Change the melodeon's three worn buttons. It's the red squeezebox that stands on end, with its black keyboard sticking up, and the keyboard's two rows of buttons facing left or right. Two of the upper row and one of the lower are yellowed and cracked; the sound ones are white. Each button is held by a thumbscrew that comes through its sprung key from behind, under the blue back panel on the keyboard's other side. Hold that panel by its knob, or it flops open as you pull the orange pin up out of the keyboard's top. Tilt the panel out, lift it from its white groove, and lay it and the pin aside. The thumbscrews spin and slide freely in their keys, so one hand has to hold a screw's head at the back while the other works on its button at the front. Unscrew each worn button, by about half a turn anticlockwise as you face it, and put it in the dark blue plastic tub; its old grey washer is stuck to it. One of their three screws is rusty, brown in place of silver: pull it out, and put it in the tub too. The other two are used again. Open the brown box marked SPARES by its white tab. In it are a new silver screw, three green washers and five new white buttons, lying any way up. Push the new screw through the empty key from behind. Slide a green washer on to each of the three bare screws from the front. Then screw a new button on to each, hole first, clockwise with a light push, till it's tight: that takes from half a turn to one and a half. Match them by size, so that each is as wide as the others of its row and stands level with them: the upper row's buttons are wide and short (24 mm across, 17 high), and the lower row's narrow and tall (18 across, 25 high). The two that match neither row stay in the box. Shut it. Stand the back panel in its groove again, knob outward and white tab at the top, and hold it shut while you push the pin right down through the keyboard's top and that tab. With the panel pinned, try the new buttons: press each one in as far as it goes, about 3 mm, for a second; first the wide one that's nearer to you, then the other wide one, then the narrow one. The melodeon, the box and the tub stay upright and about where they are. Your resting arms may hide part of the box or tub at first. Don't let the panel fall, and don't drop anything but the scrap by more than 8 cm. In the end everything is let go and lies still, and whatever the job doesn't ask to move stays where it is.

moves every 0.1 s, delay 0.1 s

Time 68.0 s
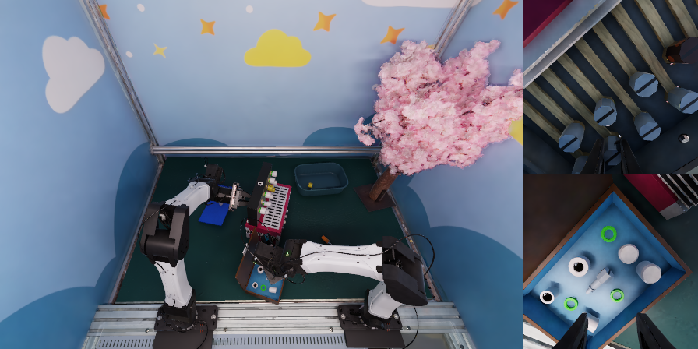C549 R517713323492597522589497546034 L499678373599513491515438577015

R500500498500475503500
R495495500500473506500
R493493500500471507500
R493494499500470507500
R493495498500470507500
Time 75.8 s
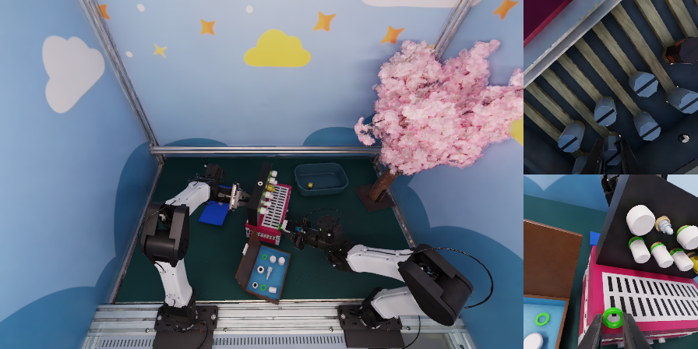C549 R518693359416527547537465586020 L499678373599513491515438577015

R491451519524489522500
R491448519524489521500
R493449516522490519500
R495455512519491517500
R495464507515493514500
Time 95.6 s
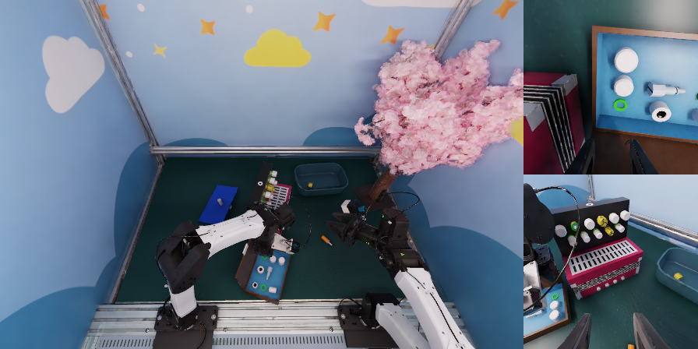C549 R561673354431534563568503573040 L505711341503600506476507403034

L501512496
L501511496
L502511496
L501512496
L501510496
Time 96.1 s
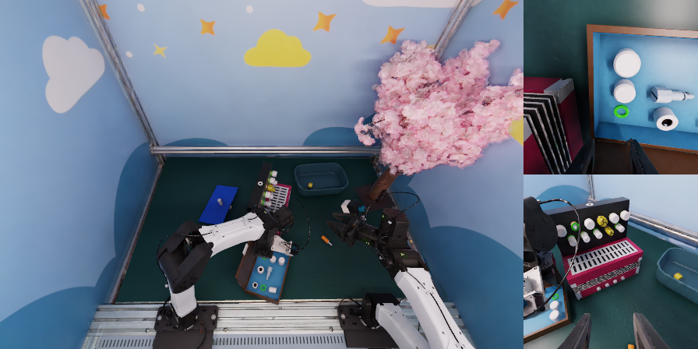C549 R561673354431534563568503573040 L505714341503600507475508403034

L501507496
L501504496
L500503495
L500504494
L500503495
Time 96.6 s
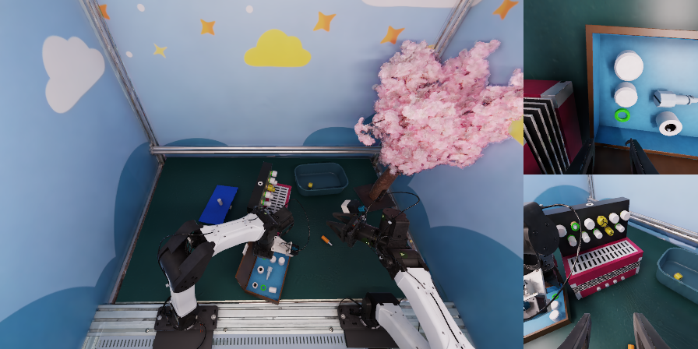C549 R561673354431534563568503573040 L505716341504600507475508403034

L500503496
L500501497
L499500498
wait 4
L499500498
L498501497499500501500
L498504497
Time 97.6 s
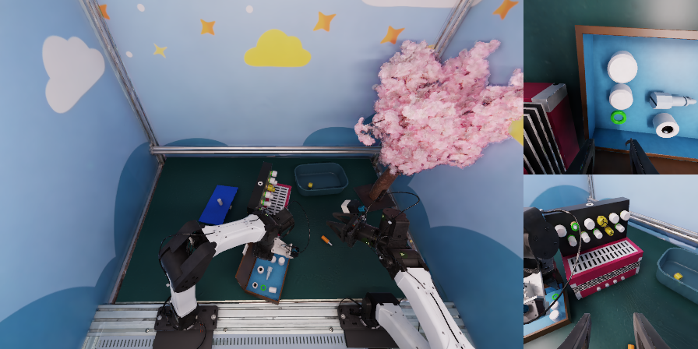C549 R561673354431534563568503573040 L505717340502600506474506404034

L498506497
L498508497499500501500
L500506499
L503503501
L504502502
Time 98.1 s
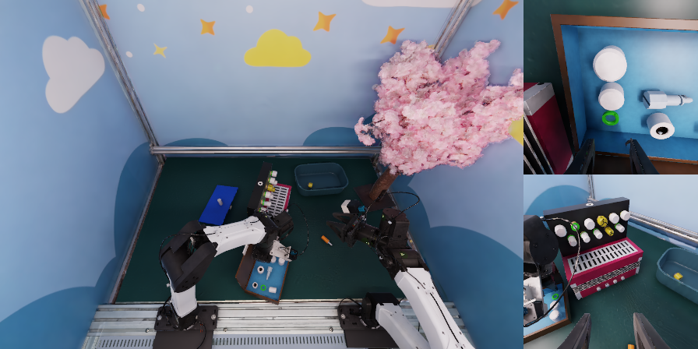C549 R561673354431534563568503573040 L503719338500600505474504404034

L503502502
L503501502
L503501502
L502501502
L502501501
hold
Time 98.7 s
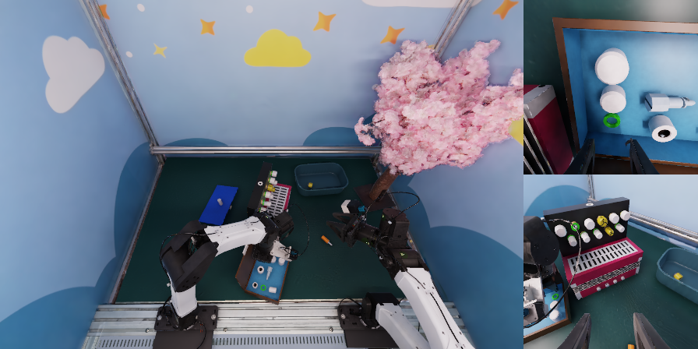C549 R561673354431534563568503573040 L504719339501600505474505404034

hold
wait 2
L500503500499499501500
L500506500498499502500
L500510500497499503500
L501510501497499503500
